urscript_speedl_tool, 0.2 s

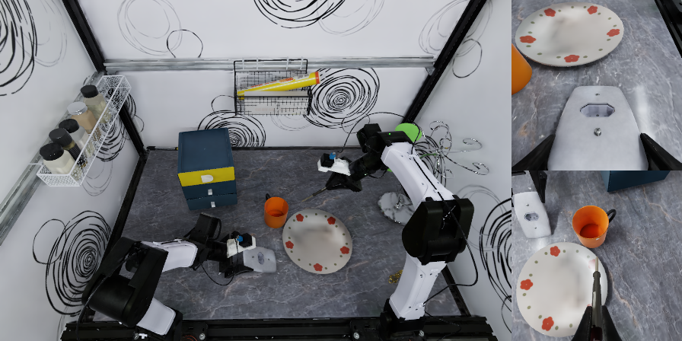R 243 677 506, -59 81 5, 8 0 100, 9. L -19 831 333, 82 57 7, 9 -1 -100, 81. Camera 886, 1 77 64, 100 -1 0

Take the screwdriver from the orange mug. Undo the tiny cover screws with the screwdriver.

speedl(in_tool([0.000, 0.000, 0.000, 0.00, 0.00, 0.00]), a=5) # right
rq_move(255) # right
speedl(in_tool([0.000, 0.000, 0.000, 0.00, 0.00, 0.00]), a=5) # left
rq_move(51) # left
